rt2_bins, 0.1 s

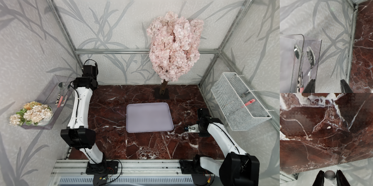R 211 -379 84, 15 -33 -93, 98 -6 17, 17. L 398 436 346, 41 69 -59, 12 -69 -72, 38. Camera -101 56 890, 64 0 -77, 0 -100 -1

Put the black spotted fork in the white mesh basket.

0 133 131 133 130 121 123 255 127 123 119 119 131 126 152
